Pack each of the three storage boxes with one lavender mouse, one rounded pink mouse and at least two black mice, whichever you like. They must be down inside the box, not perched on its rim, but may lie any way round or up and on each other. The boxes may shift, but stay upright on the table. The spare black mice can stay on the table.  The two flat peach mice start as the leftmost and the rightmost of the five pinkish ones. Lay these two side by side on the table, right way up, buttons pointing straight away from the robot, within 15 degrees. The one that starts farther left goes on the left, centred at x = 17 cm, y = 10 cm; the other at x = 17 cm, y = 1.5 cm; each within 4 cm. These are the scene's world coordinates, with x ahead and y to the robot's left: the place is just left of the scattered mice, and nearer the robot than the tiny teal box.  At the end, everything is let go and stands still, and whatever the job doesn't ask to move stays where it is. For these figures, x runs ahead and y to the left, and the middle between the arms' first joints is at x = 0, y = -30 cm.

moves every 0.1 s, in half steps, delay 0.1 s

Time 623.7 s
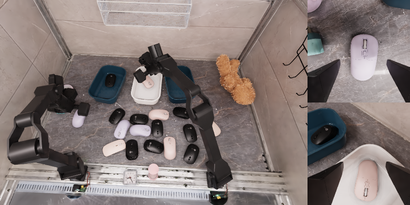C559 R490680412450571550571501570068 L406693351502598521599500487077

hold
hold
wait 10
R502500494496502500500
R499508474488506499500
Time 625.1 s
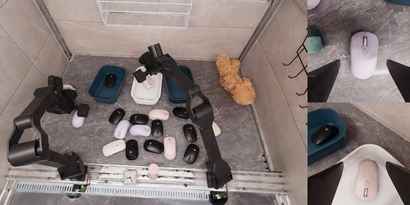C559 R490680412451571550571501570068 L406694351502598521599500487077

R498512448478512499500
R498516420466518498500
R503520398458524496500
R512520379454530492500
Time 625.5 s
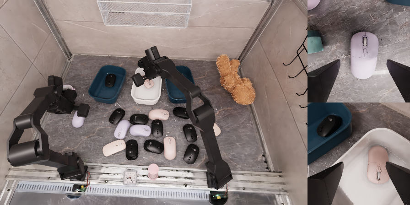C559 R490682400456580541578511562068 L406694351502598521599500487077

R524520367451534488500
R533516358453536482500
R543510356457536480500
R551506359461536476500
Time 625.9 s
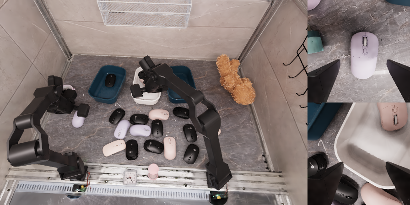C559 R495685373473594521591518537068 L406693351502598521599500487077

R556504369467534476500
R555500385473532475500
R550496408481526477500
R539494432485520483500
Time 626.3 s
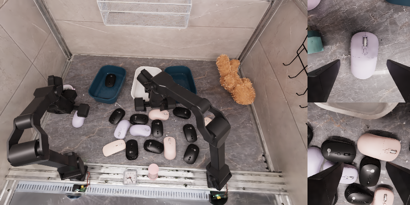C559 R505684348493600504599507511068 L406693351502598521599500487077

R524496459492510490500
R511498485498504496500
R502500496
hold
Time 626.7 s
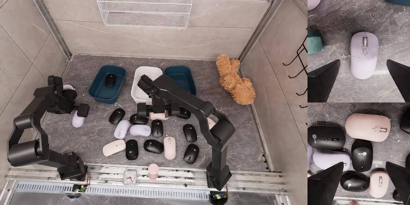C559 R510684341500600499600500504068 L406693351502598521599500487077

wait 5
R502510502 L502506500
R502522502 L504516500498502500500
R500530500 L504520500
R500530500 L502522500
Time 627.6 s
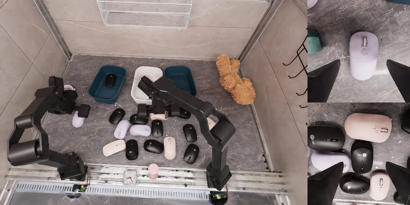C559 R510686341499600500600501504068 L407695351503598521599500486077

R500528500 L500520500
R500528500 L500520498
R498530498 L498520498
R500530498 L500522500
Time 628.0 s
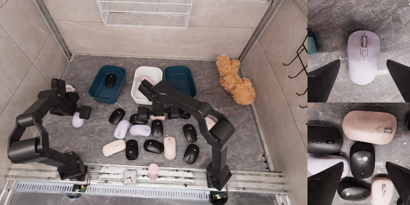C559 R510692341499600500600501504068 L407699351503598520599500486077

R500530500 L500522500
R500530500 L500520500
R500530500 L500518498
R500530500 L500518498
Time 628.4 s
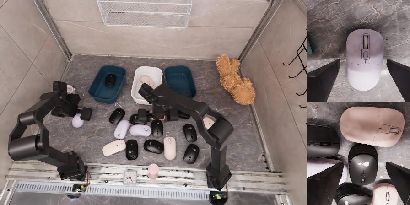C559 R510697341499600500600501504068 L407703351503598520599500486077

R500530500 L500512500500500498463
R500530500 L500508500500500498463
R500526500 L500496500500500500478
R500522500 L500490498498500500486
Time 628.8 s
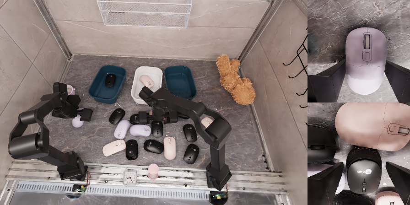C559 R510703341499600500600501504068 L407705351503598521599500486054

R500514500500498498471 L500482498500500500486
R500510498500498498471 L500478500500500500486
R500496500500500500482 L500476500
R502490498498500500484 L500476500
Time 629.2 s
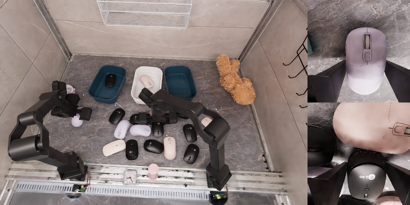C559 R510705341500600500600500505056 L407701351503598520599500486054

R502482500498500500484 L500476500
R500476500500500500484 L500476500
R498472500 L500476500
R500472500 L500476498
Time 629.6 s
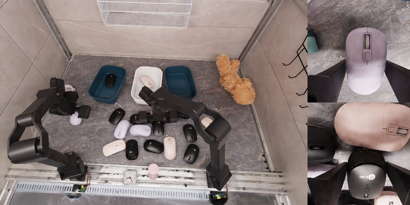C559 R510702341500600500600500505056 L407697351503598520599500486054

R500472498 L500476500
R502474498 L500476500
R500474500 L500476500
R500474500 L500476500
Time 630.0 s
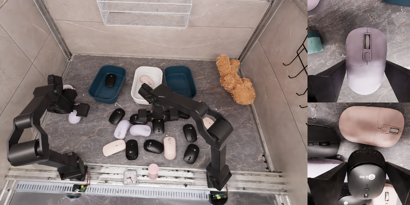C559 R510696341500600500600500505056 L407692351503598520599500486054

R498472500 L500476500
R500472500 L500476500
R500482500 L500484500
R500494500 L500496500
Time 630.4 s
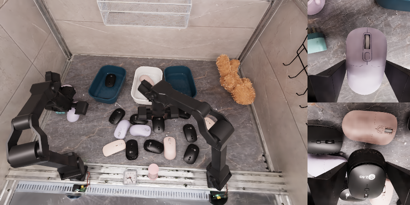C559 R510691341500600500600500505056 L407687351503598520599500486054

hold
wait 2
R496500506502498502490
R486492533508496504490
R471484565516492505490
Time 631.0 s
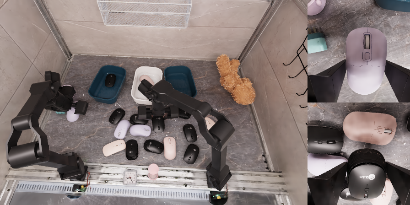C559 R509690342499600501600501505056 L407687351503598520599500486054

R464474596524488507490
R461466614532486508490
R462460626536486508490
R466456630536488506490
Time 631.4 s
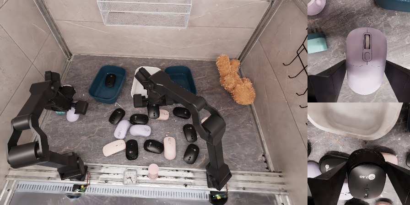C559 R502686362493598518599504514056 L407687351503598520599500486054

R472454625536488504490
R479456613534490502490
R488462595530492501490
R493470570524496499490
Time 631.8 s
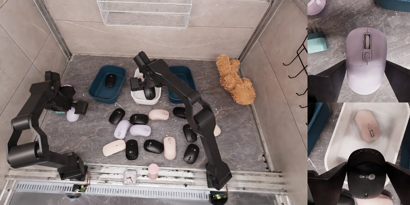C559 R497678386488591540597503523056 L407687351503598520599500486054

R496480542514498499490
R499492518506498500490
R500498504
hold
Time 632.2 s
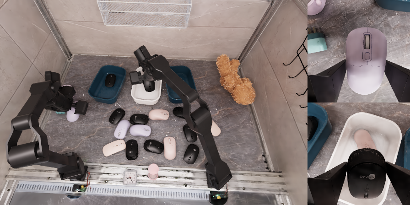C559 R496675393487587548597501525056 L407687351503598520599500486054

hold
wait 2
R500510500
R500522502
R498528502
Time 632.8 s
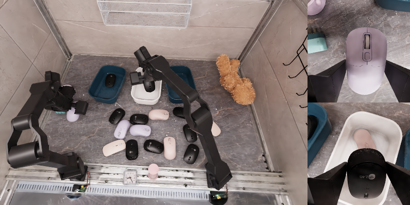C559 R496676393487587548597501525056 L407687351503598520599500486054

R498528502
R500526500
R500526500
R498526500
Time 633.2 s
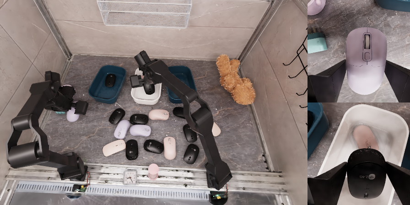C559 R496682393487587548597501525056 L407687351503598520599500486054

R498528500
R500528502
R500526502
R500526500
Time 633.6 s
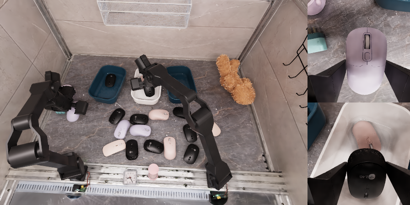C559 R496687393487587548597501525056 L407687351503598520599500486054

R500528500
R500530500
R500530500
R500526500
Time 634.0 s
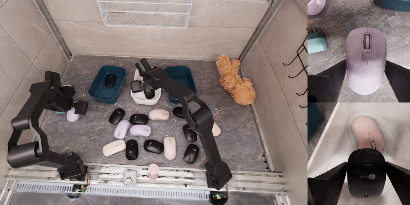C559 R496692393487587548597501525056 L407687351503598520599500486054

R500522500
R500514500500500500514
R500508500500500500513
R500498500500500500511
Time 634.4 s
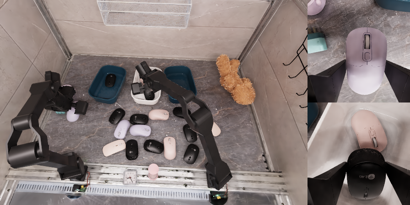C559 R496696393487587548597501525065 L407687351503598520599500486054

R500488500
R500480500
R500474500
R500472500
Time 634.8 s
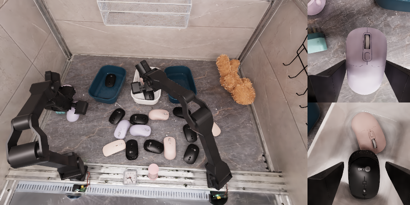C559 R496694393487587548597501525067 L407687351503598520599500486054

R500472500
R500472500
R500474498
R500472500500500500509
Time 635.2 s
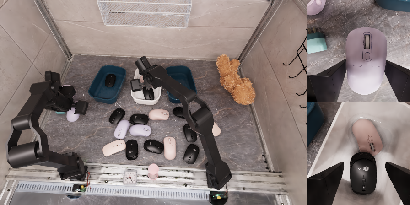C559 R496688393487587548597501525067 L407687351503598520599500486054

R502472500500500500509
R500472500
R500476498
R500484500
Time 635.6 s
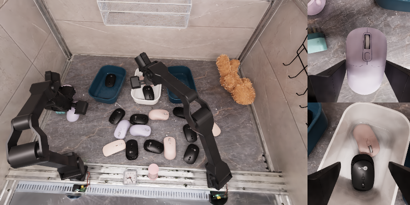C559 R496682394487587548597501525077 L407687351503598520599500486054

hold
hold
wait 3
R494504492
R479508469496502500500
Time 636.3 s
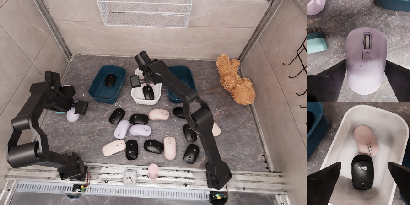C559 R496681393487587548597501525076 L407687351503598520599500486054

R455510436492504502500
R437514405488506503500
R432518377488506503500
R433524355486508501500
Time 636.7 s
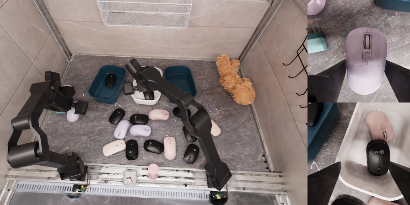C559 R487684379487589543597503523076 L407687351503598520599500486054

R438526339488508501500
R452524330490510498500
R468526327490510496500
R484522331492510498500
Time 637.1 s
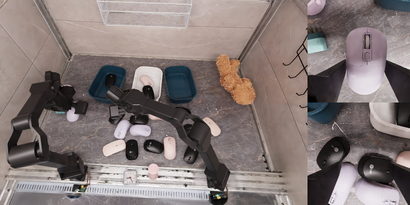C559 R476688346491592537599503517076 L407687351503598520599500486054

R499520342496510498500
R511520359500508496500
R518516381500506496500
R524512405502506498500
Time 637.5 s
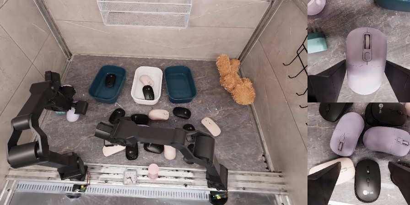C559 R476692316495593536599501510076 L407687351503598520599500486054

R521508431
R514504459
R505500486
hold
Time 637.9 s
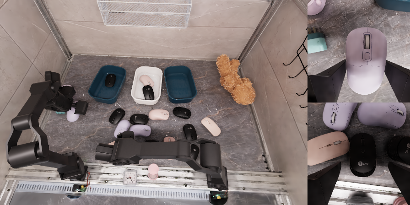C559 R480693303497593537600500508076 L407687351503598520599500486054

hold
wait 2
R500508500
R502520502
R502526502
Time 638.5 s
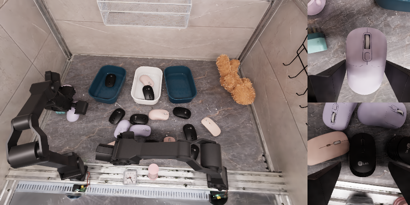C559 R480694303496593537600501508076 L407687351503598520599500486054

R500526500
R498524500
R500524500
R500524500
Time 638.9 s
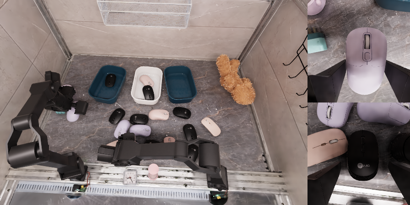C559 R480699304496593537600501508076 L407687351503598520599500486054

R500526500
R500524500
R500520500
R500512500500498498463
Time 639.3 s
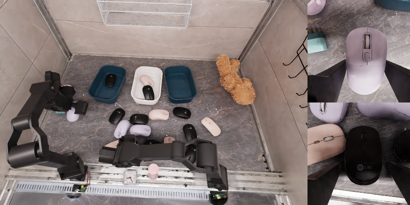C559 R480703304496593537600501508076 L407687351503598520599500486054

R500508500500498498463
R502498500500500500478
R502488500500500500484
R502480500500500500484
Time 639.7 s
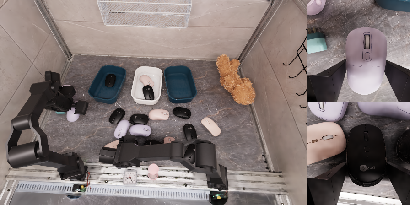C559 R480704304497593537600500509056 L407687351503598520599500486054

R500474500500500500484
R500472500
R500472500
R500474500
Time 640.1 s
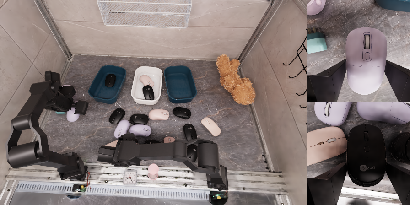C559 R480699304497593537600500509056 L407687351503598520599500486054

R500474500
R500474500
R500472500
R500472500
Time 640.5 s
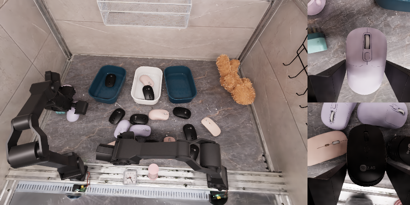C559 R480694304497593537600500509056 L407687351503598520599500486054

R500474500
R500484500
R500494500
hold
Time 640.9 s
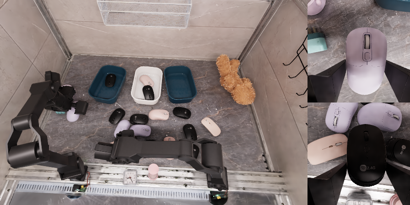C559 R480690304497593537600500509056 L407687351503598520599500486054

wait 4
R496498508
R488496535
R477492569502500504490
R471488607502500506490
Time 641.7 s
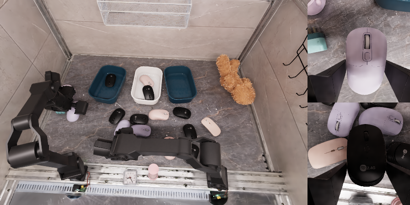C559 R478689308496593537600500509056 L407687351503598520599500486054

R472486639504500506490
R482484669506500506490
R501482692510500504490
R524482707512500503490
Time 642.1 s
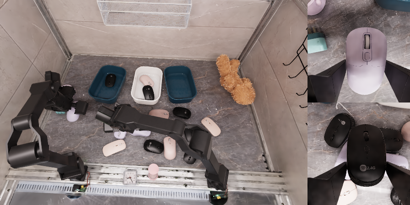C559 R474687337493591540600504509056 L407687351503598520599500486054

R548482712516502501490
R568482705518502499490
R585482690518502497490
R594484666516502495490
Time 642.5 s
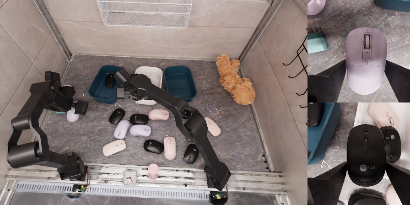C559 R484684379493587549600504508056 L407687351503598520599500486054

R590486636514502495490
R573490599510500496490
R545496558506500498490
R517500521
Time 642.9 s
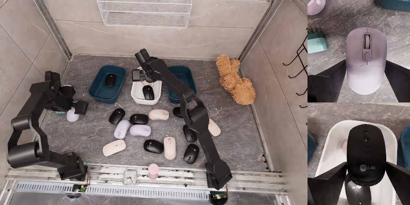C559 R500682404495583556600500507056 L407687351503598520599500486054

hold
hold
hold
hold
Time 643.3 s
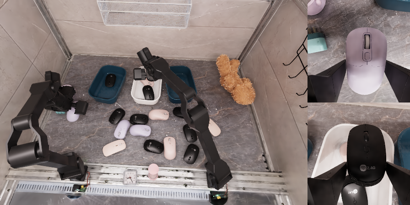C559 R501682406495583556600500508056 L407687351503598520599500486054

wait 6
L504498508
L516490535502502500490
L533482571504506500490
L555478598504506500490
L575480613504506500490
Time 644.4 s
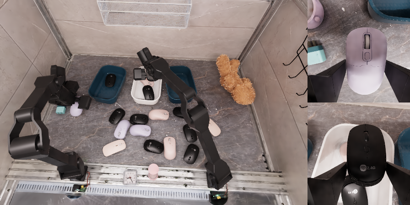C559 R501682406495583556600500508056 L411685360504598521599500483054

L593486614504506500490
L605494607506506500490
L604500589506506498490
L591504566
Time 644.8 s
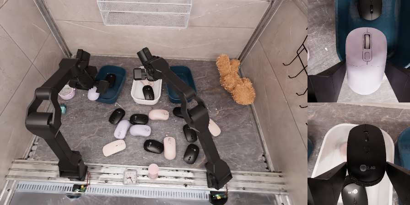C559 R501682406495583556600500508056 L430684382505597524598500478054

L560502539
L525500515
L502498504
hold
